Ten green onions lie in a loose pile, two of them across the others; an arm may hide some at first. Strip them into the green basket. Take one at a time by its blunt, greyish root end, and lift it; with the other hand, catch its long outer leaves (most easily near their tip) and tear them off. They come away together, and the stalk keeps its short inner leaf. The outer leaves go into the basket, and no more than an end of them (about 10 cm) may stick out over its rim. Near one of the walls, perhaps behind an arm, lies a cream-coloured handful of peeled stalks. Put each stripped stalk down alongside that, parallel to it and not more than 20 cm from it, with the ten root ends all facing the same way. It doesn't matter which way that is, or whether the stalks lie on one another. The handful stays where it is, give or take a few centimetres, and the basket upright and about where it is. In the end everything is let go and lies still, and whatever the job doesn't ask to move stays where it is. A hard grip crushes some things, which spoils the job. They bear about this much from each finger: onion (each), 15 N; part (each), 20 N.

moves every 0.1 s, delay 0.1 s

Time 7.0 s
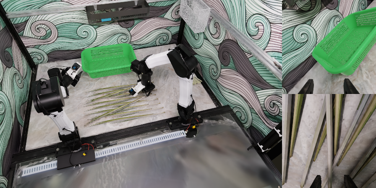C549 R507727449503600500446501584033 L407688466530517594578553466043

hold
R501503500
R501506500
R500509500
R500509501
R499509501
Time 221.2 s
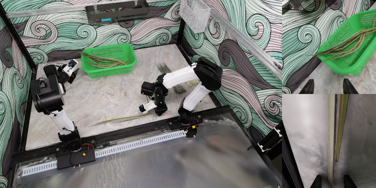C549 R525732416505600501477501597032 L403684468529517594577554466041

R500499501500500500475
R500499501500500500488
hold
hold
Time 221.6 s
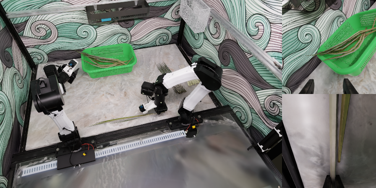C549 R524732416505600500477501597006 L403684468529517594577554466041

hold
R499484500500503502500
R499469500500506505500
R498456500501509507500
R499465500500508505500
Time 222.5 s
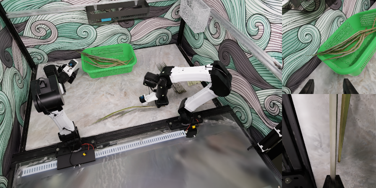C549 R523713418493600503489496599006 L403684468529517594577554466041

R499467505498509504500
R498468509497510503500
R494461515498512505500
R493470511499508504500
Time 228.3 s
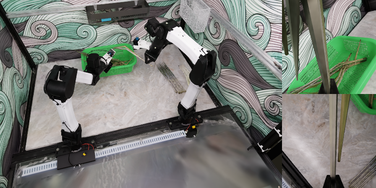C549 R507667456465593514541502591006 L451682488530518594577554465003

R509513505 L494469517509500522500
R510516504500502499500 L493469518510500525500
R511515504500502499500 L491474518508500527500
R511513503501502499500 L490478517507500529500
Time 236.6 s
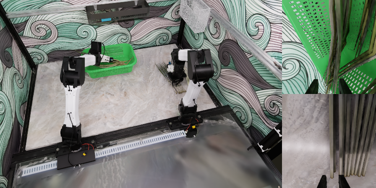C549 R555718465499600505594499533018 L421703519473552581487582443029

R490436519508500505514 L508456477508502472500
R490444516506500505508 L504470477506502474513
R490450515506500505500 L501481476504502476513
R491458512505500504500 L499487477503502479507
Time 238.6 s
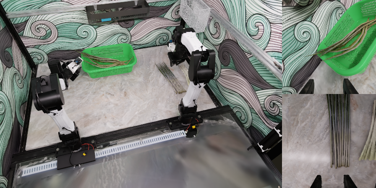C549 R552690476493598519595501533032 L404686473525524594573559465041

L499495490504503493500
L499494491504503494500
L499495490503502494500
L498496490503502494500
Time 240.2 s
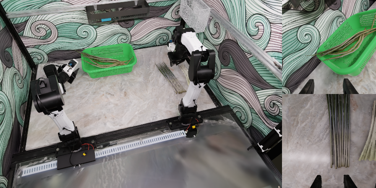C549 R552690476493598519595501533032 L403684468530517594577553465041

hold
hold
hold
hold
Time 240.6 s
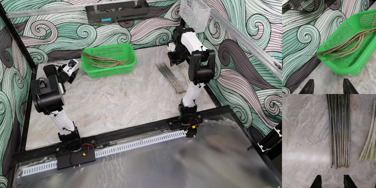C549 R552690476493598519595501533032 L403684468530517594577553465041

hold
hold
hold
hold
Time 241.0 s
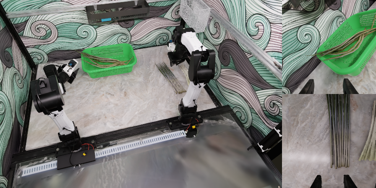C549 R552690476493598519595501533032 L403684468530517594577553465041

hold
hold
hold
hold
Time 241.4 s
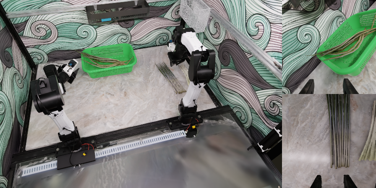C549 R552690476493598519595501533032 L403684468530517594577553465041

done
